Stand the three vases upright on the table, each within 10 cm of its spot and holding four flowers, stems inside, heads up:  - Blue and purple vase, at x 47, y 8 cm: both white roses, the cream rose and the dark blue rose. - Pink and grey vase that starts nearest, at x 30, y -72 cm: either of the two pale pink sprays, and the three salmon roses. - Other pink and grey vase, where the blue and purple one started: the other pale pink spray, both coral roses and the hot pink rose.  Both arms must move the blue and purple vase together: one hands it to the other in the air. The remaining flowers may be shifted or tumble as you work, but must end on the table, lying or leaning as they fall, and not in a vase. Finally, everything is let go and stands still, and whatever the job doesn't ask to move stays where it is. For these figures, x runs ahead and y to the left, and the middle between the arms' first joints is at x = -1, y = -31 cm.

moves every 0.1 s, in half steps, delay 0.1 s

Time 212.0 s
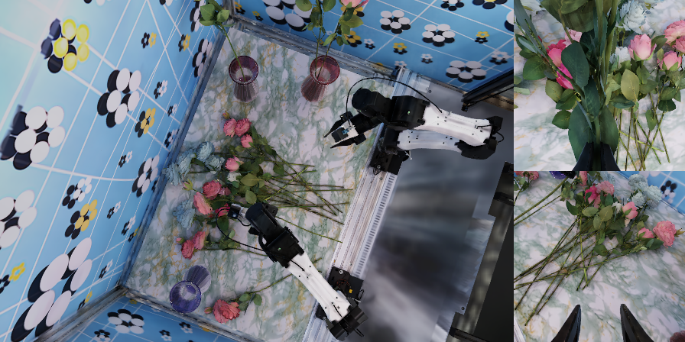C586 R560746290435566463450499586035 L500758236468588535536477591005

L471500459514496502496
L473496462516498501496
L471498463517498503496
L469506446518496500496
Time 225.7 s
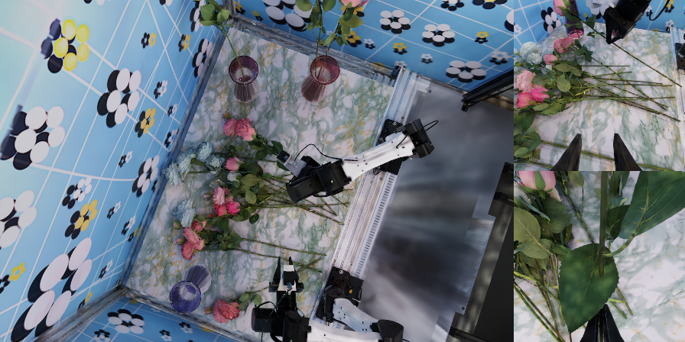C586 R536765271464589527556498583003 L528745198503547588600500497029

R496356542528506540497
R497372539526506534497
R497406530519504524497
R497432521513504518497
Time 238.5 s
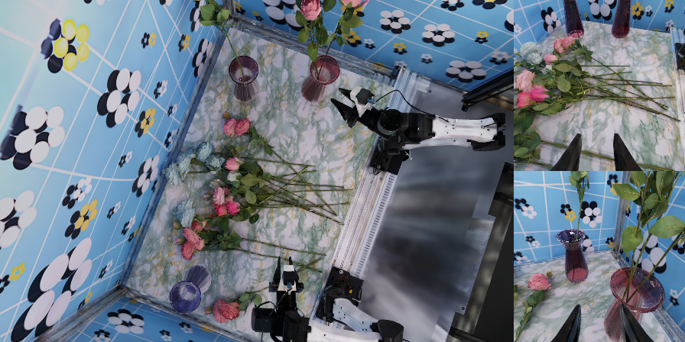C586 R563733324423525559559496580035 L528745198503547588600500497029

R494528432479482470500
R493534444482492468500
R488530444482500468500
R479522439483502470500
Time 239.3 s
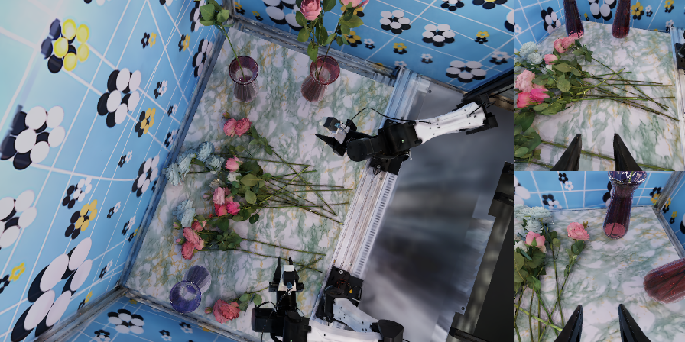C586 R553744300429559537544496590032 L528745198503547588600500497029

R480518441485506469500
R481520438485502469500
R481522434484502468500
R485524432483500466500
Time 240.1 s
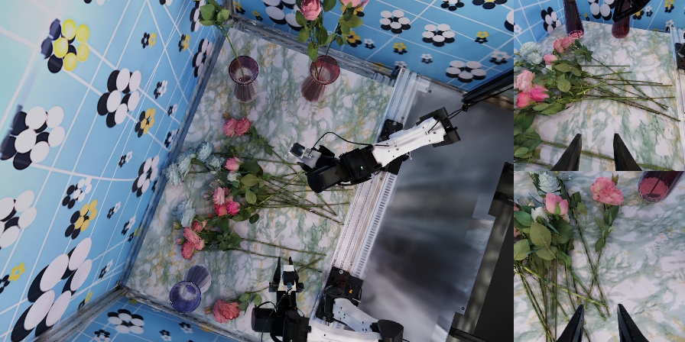C586 R540753276451584525544499590028 L528745198503547588600500497029

R488524430486498462500
R490526429485496460500
R494526432487496460500
R495534436488496461500
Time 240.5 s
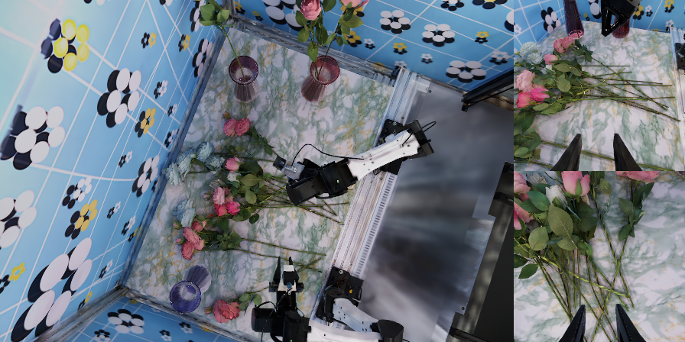C586 R532758264464592515543501590027 L528745198503547588600500497029

R502538444491496462500
R509534455492496466500
R516534474496496473500
R522532490501498479500
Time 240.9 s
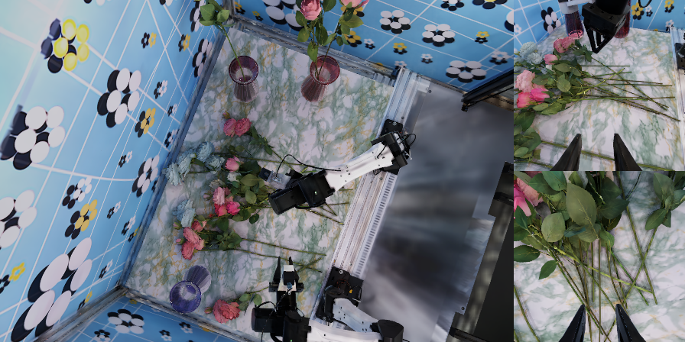C586 R527764255477597508542503591027 L528745198503547588600500497029

R521530498504498485500
R518532500505498487500
R517532503505498487500
R514530502506498488500
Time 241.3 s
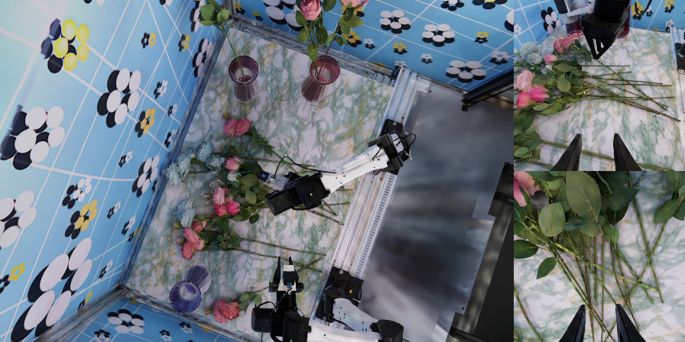C586 R528767253480598506541503591027 L528745198503547588600500497029

R513528505505498491500
R513528505507498492500
R512528506507498492500
R510522506505498493500
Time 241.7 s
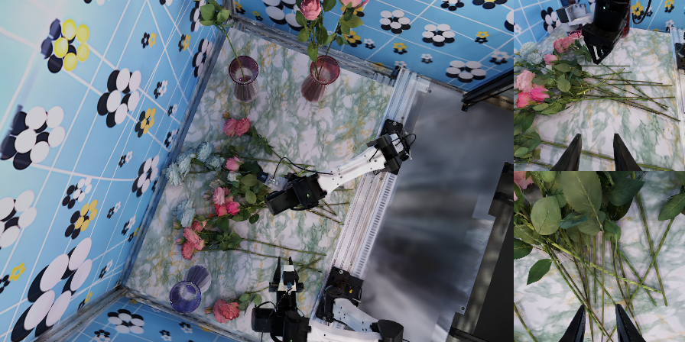C586 R528771253482598505541503591027 L528745198503547588600500497029

R512518506505498493500
R514516506507498492500
R514512506507498492500
R515510508507498492500
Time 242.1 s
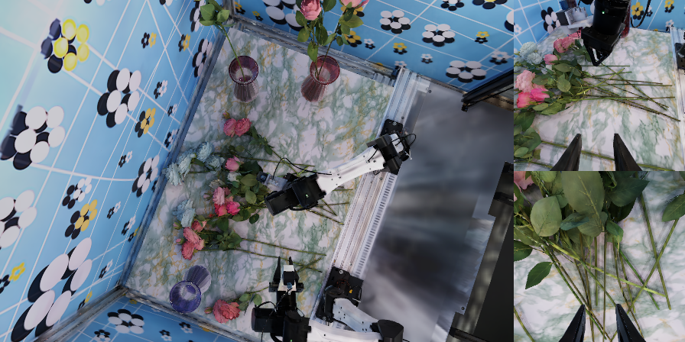C586 R527772252481598505541503591027 L528745198503547588600500497029

R515510508507498492500
R517510507507498492500
R517510507507498492500
R515508508505498493500
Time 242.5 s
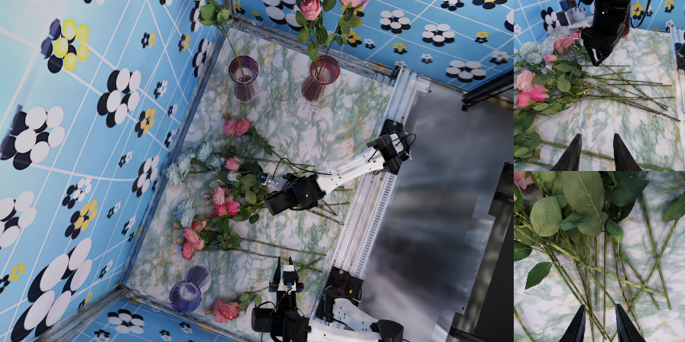C586 R527772252481598505541503591027 L528745198503547588600500497029

R509506509505498496500
R505502506
hold
hold
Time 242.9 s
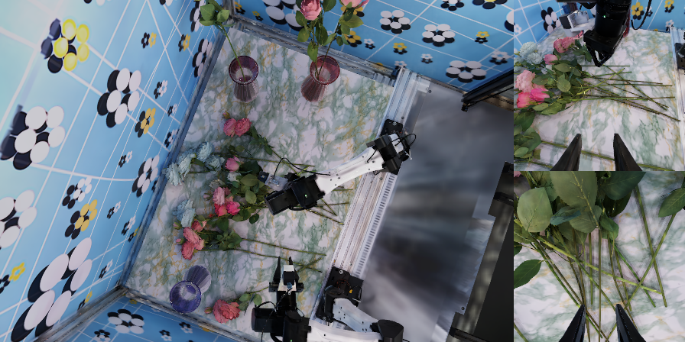C586 R529773253485599507541500591027 L528745198503547588600500497029

hold
hold
hold
hold
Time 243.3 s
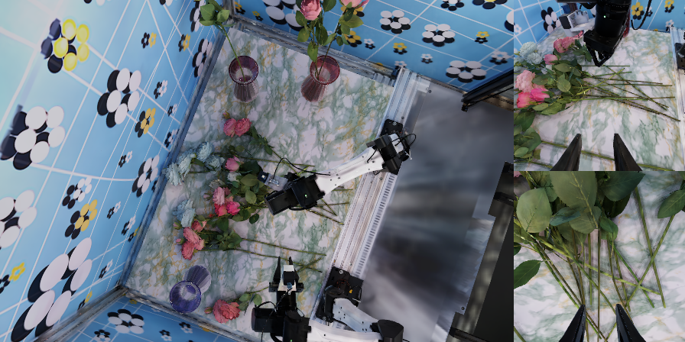C586 R529773254484598507541500591027 L528745198503547588600500497029

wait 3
R496510502500500500488
R493522503499500498488
R487542504499500498493
R479556502
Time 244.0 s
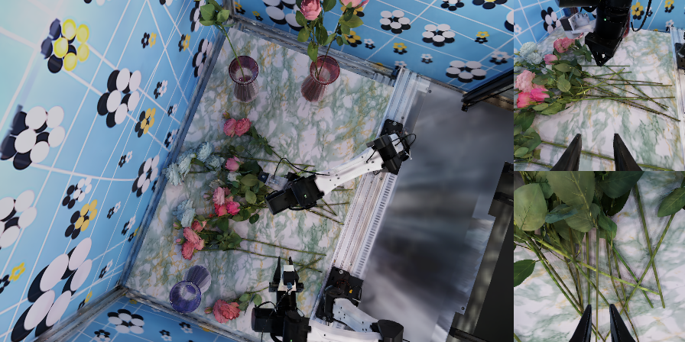C586 R529775254485599508540498592016 L528745198503547588600500497029

R477566502
R474566501
R475556499
R474546497495500504500
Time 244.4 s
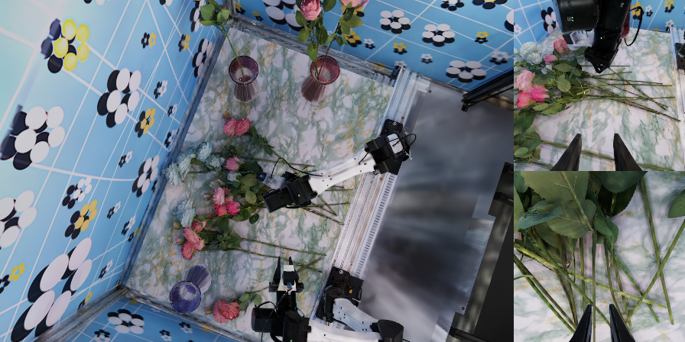C586 R528784255488599509540496592015 L528745198503547588600500497029

R479532494495500504500
R482530495495502503500
R485528496
R488526497
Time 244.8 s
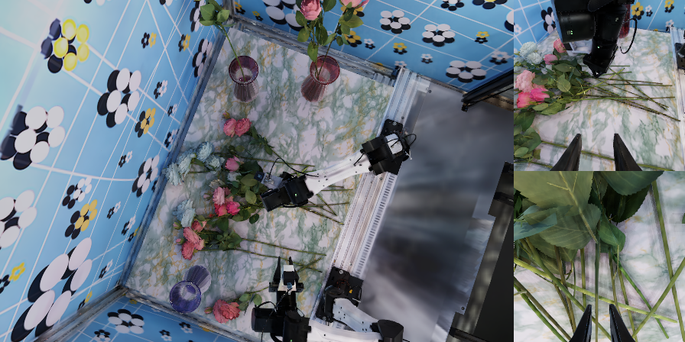C586 R527789255486599509540497592015 L528745198503547588600500497029

R488528499
R490526498
R490528498
R491524495
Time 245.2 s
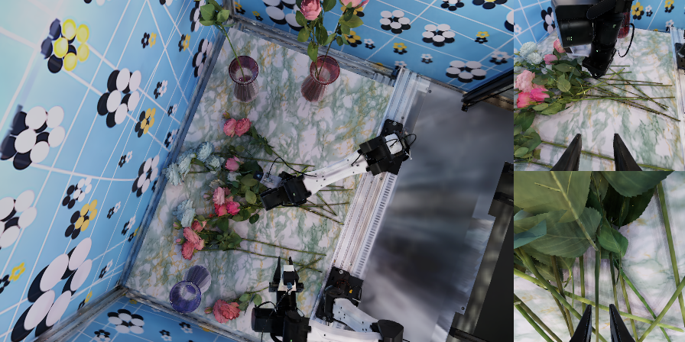C586 R526791256486599509540498592015 L528745198503547588600500497029

R491524495
R491522495
R492520497
R495516498
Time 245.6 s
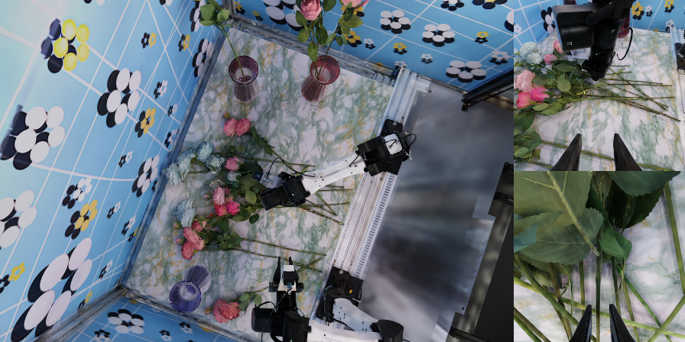C586 R525794256486599509540498592015 L528745198503547588600500497029

R495512498
R496510497
R496510495
R496510495
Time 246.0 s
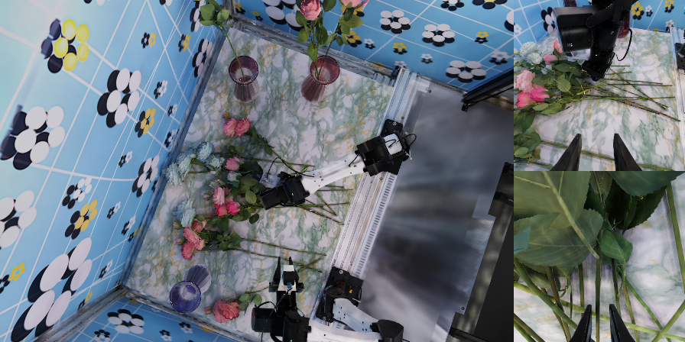C586 R525794256486599508540498591015 L528745198503547588600500497029

R496508497
R497506499
hold
hold
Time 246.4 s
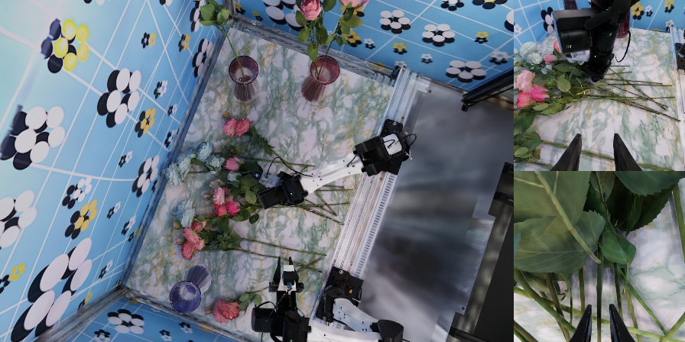C586 R525795256486599507541499591015 L528745198503547588600500497029

hold
hold
hold
R499498498501498502485
R499498498501498502485
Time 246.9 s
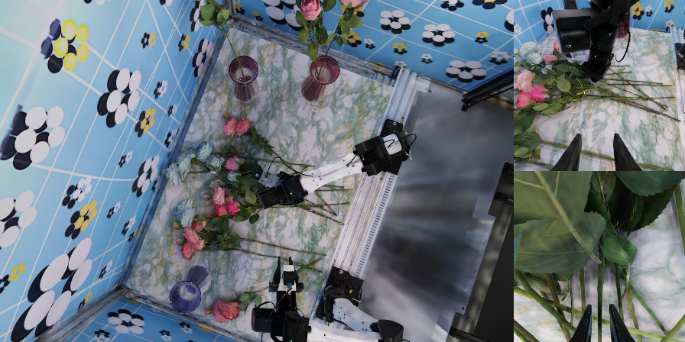C586 R525796256486599507541499591015 L528745198503547588600500497029

hold
hold
hold
hold
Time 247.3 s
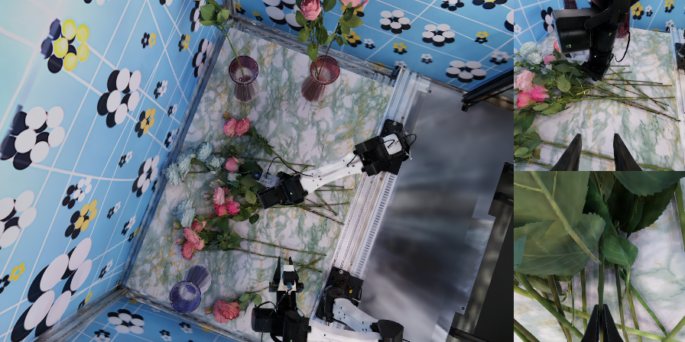C586 R524796256486599507540500592002 L528745198503547588600500497029

R501488502
R501478502502500504498
R501458502503500507498
R499438503504502509498
R498410505508502516498
R495384507510502524498
R492358511509502533498
R489346514512502539498
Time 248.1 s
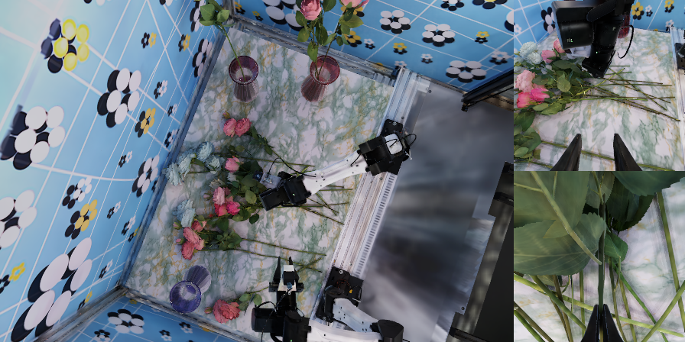C586 R525790256483598511539497592002 L528745198503547588600500497029

R490344520514504542498
R491348522516504541498
R495348527516504543498
R494346529517504545498
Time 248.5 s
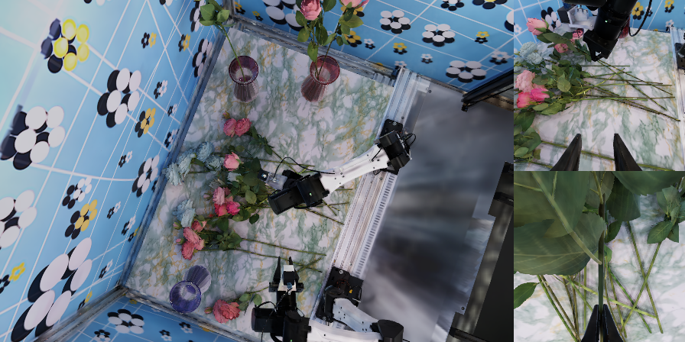C586 R524772258467593517539497592002 L528745198503547588600500497029

R497340535518504547498
R496336538519504549498
R495350536517504545498
R498364532515502540498
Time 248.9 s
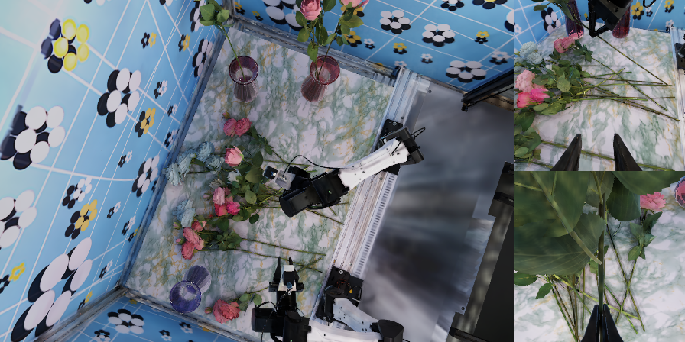C586 R523757261453585523540497592002 L528745198503547588600500497029

R499402525510502529498
R500430518505502520498
R501448511503502514498
R501452506500502513498
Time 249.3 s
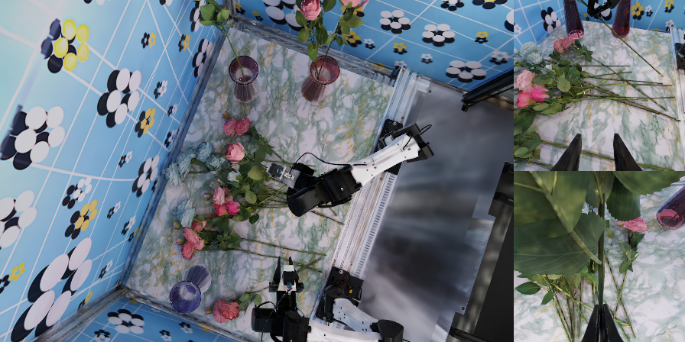C586 R523746265444578528540495592002 L528745198503547588600500497029

R501452506500502513498
R500454504498502514498
R500458504497502512498
R502468504498502510498
